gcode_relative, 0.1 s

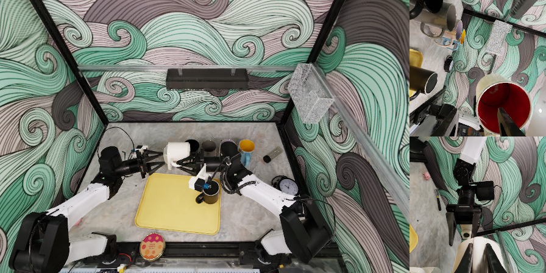R 235 23 306, -1 100 0, 27 0 96, 15. L 298 110 248, 35 -93 -9, 28 2 96, 47. Camera -133 -67 898, 65 0 -76, 0 -100 0

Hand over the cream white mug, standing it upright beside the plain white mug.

T1 G91 G1 X-0.8 Y-0.2 Z2.1 A0.4 B-0.4 C0.5 S0.0
T2 G91 G1 X-3.8 Y-11.7 Z-0.6 A0.2 B0.2 C-1.1 S48.0
